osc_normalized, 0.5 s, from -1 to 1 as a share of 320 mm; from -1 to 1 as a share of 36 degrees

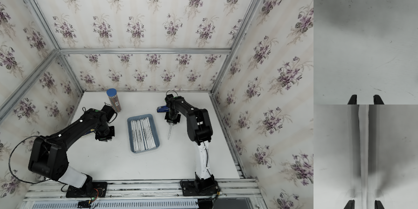R 402 -179 21, 1 0 -100, -26 -96 0, 20. L 247 221 92, -1 0 -100, 21 -98 0, 16. Camera -128 -52 861, 64 -2 -76, -2 -100 1

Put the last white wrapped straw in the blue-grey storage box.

[-0.002, -0.002, 0.001, 0.004, -0.005, -0.001, 0.88, 0.000, 0.000, 0.000, 0.000, 0.000, 0.000, 0.63]
